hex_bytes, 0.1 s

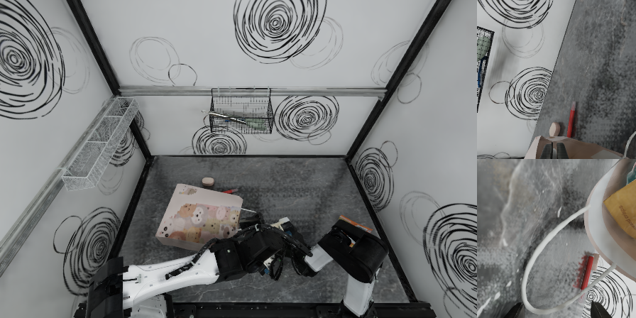R 74 861 332, -81 43 40, -39 -90 20, 50. L 69 635 323, 23 39 89, 31 84 -45, 4. Camera 892, 0 74 67, 100 -1 0

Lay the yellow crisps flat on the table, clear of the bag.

80080080080080080077082D8128028017F982CFFF
